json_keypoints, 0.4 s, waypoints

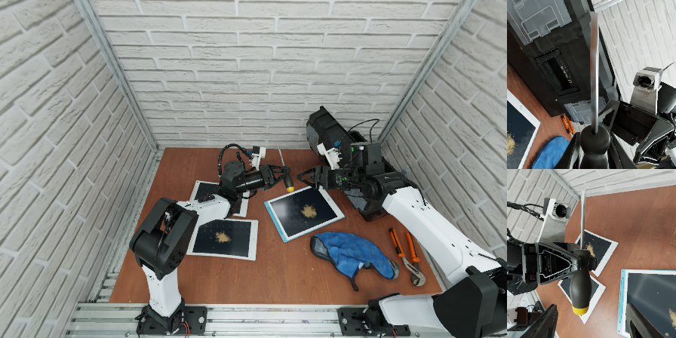R 358 -106 262, 41 76 -50, 46 -65 -61, 65. L 393 -44 244, 30 -95 6, -37 -6 93, 25. Camera -53 65 800, 64 0 -77, 1 -100 1
{"right": {"points": [308.3, -196.8, 322.0, 338.7, -78.0, 287.9, 377.4, -133.1, 236.1]}, "left": {"points": [356.5, 69.7, 237.1, 384.7, -45.7, 265.2, 401.2, -43.1, 223.3]}}

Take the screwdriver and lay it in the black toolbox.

{"right": {"points": [304.2, -194.3, 329.8, 331.1, -73.9, 299.1, 369.9, -125.2, 245.8]}, "left": {"points": [358.5, 67.6, 241.6, 386.9, -46.8, 272.0, 403.6, -45.2, 235.2]}}
